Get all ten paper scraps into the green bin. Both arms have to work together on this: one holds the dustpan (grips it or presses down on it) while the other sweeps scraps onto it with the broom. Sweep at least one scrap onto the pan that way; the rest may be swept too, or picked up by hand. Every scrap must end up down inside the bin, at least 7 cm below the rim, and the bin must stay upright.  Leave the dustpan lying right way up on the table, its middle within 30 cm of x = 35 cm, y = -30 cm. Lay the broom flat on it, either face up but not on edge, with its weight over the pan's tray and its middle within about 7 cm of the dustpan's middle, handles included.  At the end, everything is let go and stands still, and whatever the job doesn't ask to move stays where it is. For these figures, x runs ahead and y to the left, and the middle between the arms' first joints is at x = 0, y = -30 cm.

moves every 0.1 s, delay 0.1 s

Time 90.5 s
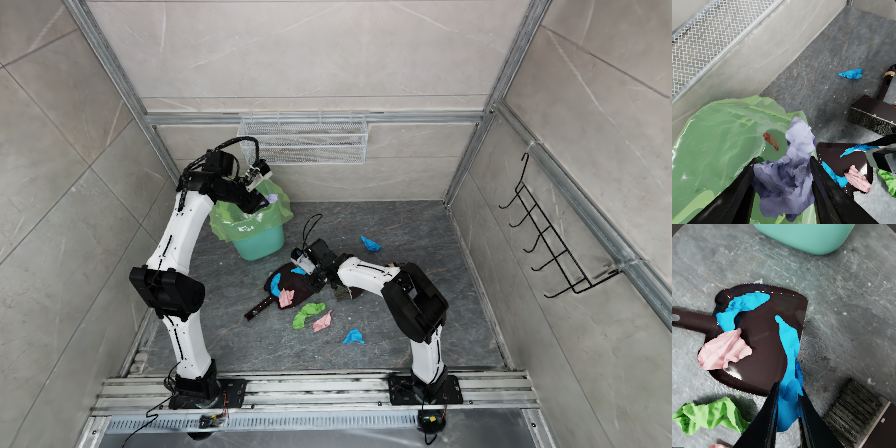C551 R475713361456585530555500583016 L438653402537575555571515432052

R476513491501495501500 L475504518504492500500
R484512496501496501500 L478507517504493500500
R489509500501497502500 L480510516504494500500
R491511500501497501500 L478511516504493500500
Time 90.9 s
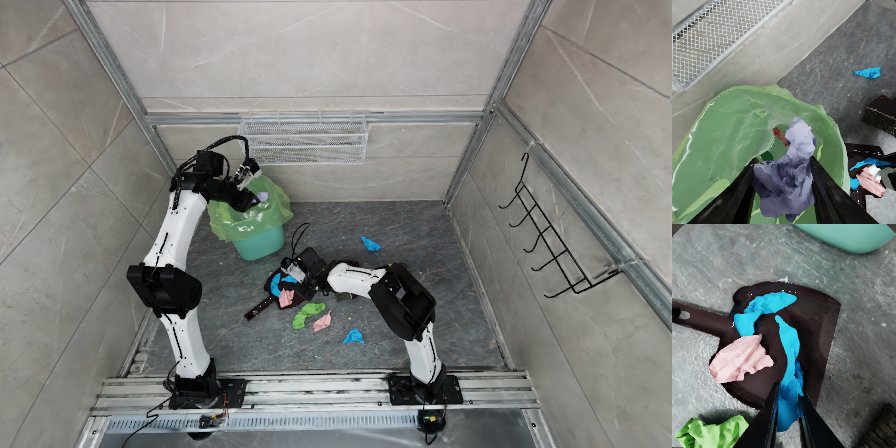C551 R468718357454585527550500586016 L430656406534575557576515436052

R492510498500497501500 L481505514505494500500
R494509497500497500500 L485501513505495500500
R495509496500497500500 L487499512506495500500
R496509496 L487501510505495500500
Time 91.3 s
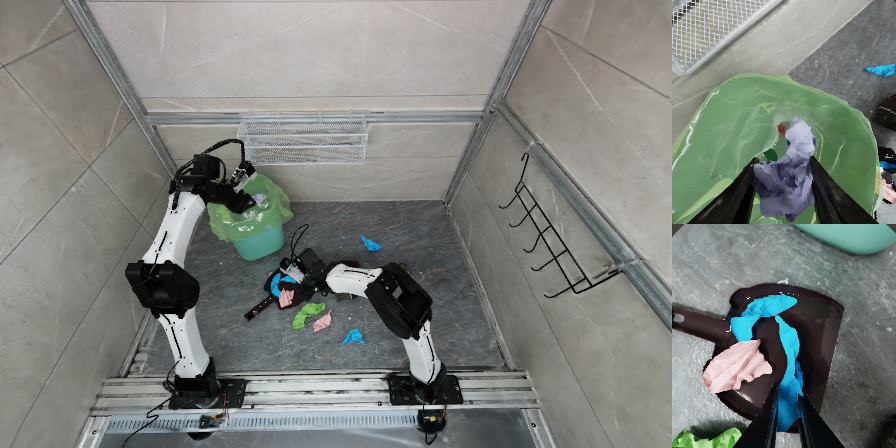C551 R467719358453584528550499587016 L425660408531575559578515439052

R497510496 L487504509504495500500
R499511495 L487499508505495500500
R499512495498498499500 L488497509506495500500
R500512494498498499500 L488496508505495500500
